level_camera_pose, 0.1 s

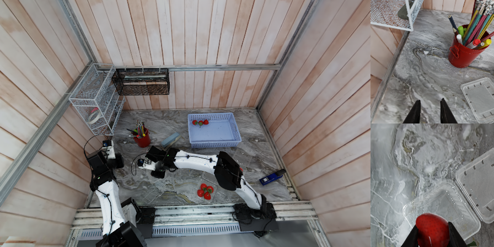R -174 822 319, -46 88 5, 9 -1 100, 34. L -370 728 374, -16 59 79, 98 0 20, 26. Camera 900, 0 78 63, 100 1 0
R456706330454588505509499600034 L407682343484559579598500520026

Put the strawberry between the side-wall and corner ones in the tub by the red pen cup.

R454704328451587504507499600031 L407682343484559579598500520025
